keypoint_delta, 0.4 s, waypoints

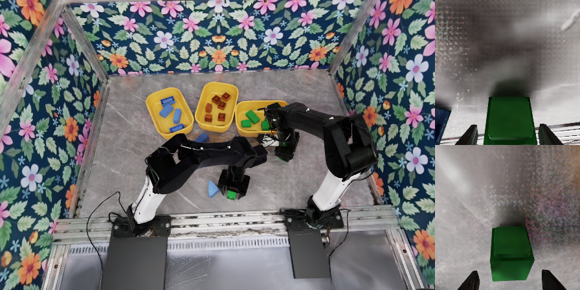R 273 851 421, 28 96 -7, 40 -5 91, 54. L 43 869 260, -9 94 -33, 96 -1 -29, 53. Camera 896, -1 88 48, 100 1 0

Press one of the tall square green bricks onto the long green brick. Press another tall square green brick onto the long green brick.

R498520508503495490503501480 L502509500501500499493499503
